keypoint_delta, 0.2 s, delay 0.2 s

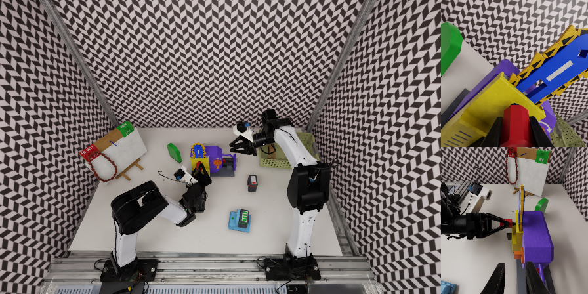R 49 638 515, -91 41 -2, -2 0 100, 24. L -97 740 485, -3 1 100, 69 -72 3, 26. Camera 878, 0 78 63, 100 0 0

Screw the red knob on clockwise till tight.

R500500500500500496500500505 L501501500493510500508494501
